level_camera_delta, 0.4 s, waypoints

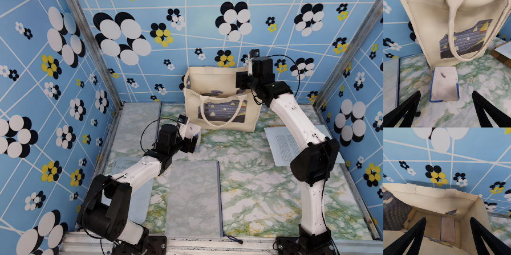R 218 570 719, -7 42 90, 100 0 8, 79. L -47 726 530, 40 46 79, 89 0 -45, 92. Camera 893, -3 79 61, 100 4 0

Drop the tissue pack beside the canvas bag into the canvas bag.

R500500500500500500501 L497512500498499500501
